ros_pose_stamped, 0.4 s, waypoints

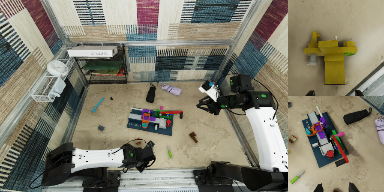R 271 -213 326, 44 59 -68, 79 -61 -2, 32. L 83 88 53, 21 -19 -96, -70 -72 -1, 46. Camera -109 69 863, 63 0 -78, -2 -100 -1
right_pose: {position: {x: 0.2712, y: -0.2133, z: 0.3265}, orientation: {x: -0.825, y: -0.399, z: -0.354, w: 0.185}}
right_gripper: {position: 0.0319}
left_pose: {position: {x: 0.0826, y: 0.0877, z: 0.0535}, orientation: {x: 0.917, y: -0.373, z: 0.133, w: 0.048}}
left_gripper: {position: 0.0460}

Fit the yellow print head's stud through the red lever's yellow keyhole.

right_pose: {position: {x: 0.2714, y: -0.2130, z: 0.3264}, orientation: {x: -0.825, y: -0.399, z: -0.354, w: 0.185}}
right_gripper: {position: 0.0323}
left_pose: {position: {x: 0.0932, y: 0.0743, z: 0.0302}, orientation: {x: 0.917, y: -0.363, z: 0.153, w: 0.064}}
left_gripper: {position: 0.0447}
